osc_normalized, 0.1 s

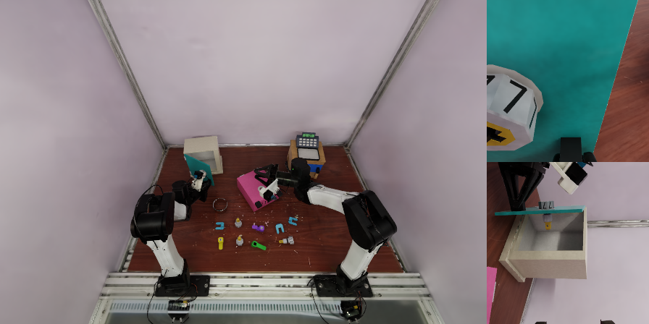R 386 11 196, 31 94 -13, 12 10 99, 31. L 430 252 64, 82 -47 -33, -49 -87 0, 12. Camera -112 59 873, 64 1 -77, 0 -100 -2

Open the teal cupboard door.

[0.000, 0.000, 0.000, 0.000, 0.000, 0.000, 0.34, -0.019, 0.051, 0.004, -0.008, 0.002, -0.056, 1.00]
